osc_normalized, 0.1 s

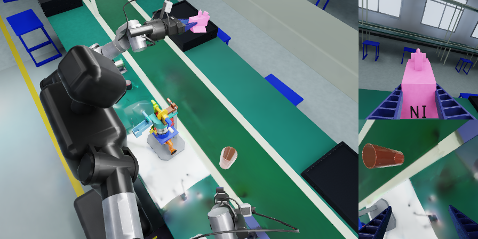R 304 -435 218, 47 32 -82, -42 -74 -53, 83. L 607 226 561, 99 -13 -1, -12 -96 26, 43. Camera 26 -536 1228, 29 45 -84, 83 -55 0

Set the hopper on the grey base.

[-0.001, -0.024, -0.003, -0.021, -0.008, 0.004, -0.61, -0.005, 0.000, -0.006, -0.017, 0.014, 0.000, 0.46]
